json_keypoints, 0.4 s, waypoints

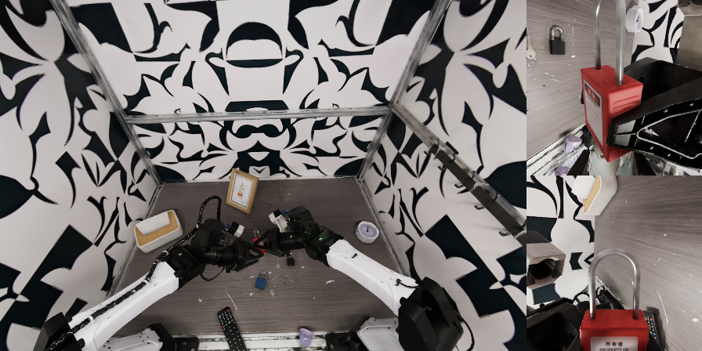R 255 -2 210, 11 87 -49, 7 -50 -86, 38. L 213 9 220, 12 -86 -50, 10 -49 87, 33. Camera -62 -17 877, 70 0 -72, -2 -100 -2
{"right": {"points": [242.2, -105.5, 268.7, 253.4, 12.9, 235.2, 257.5, -16.2, 184.7]}, "left": {"points": [198.4, 111.8, 279.0, 215.8, -4.3, 242.6, 210.7, 21.6, 196.5]}}

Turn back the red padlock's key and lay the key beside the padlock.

{"right": {"points": [242.2, -105.0, 269.6, 254.8, 3.4, 218.8, 256.2, -6.6, 201.6]}, "left": {"points": [201.5, 107.9, 274.1, 219.1, -8.1, 237.3, 213.4, 18.2, 190.8]}}
